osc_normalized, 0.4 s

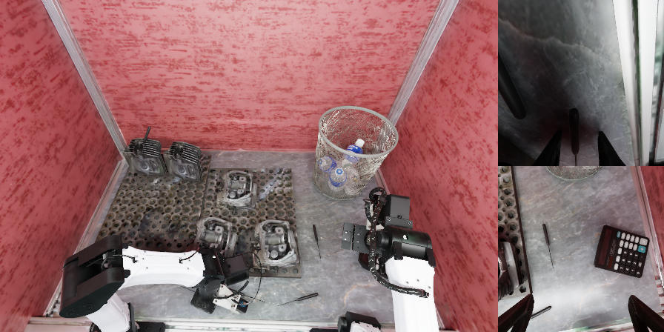R 214 -345 204, 47 -9 -88, -18 -98 1, 90. L 102 89 17, 1 12 -99, -95 32 3, 32. Camera -134 -41 882, 67 2 -74, 3 -100 0

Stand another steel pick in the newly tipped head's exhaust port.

[0.000, 0.000, 0.000, 0.000, 0.000, 0.000, -1.00, -0.001, 0.004, -0.001, 0.001, 0.007, 0.000, 0.29]
